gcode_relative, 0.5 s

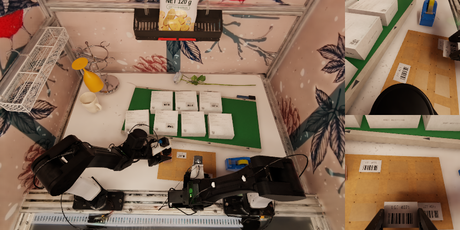R 116 -92 58, 72 -7 -69, -6 -100 5, 44. L 198 32 65, 20 -83 -52, -97 -24 0, 42. Camera -128 10 886, 54 1 -84, 3 -100 1

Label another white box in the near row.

T1 G91 G1 X2.6 Y-3.9 Z32.3 A0.4 B-0.1 C0.0 S33.7
T2 G91 G1 X9.3 Y-8.6 Z22.4 A-3.4 B-3.8 C-0.5 S0.4
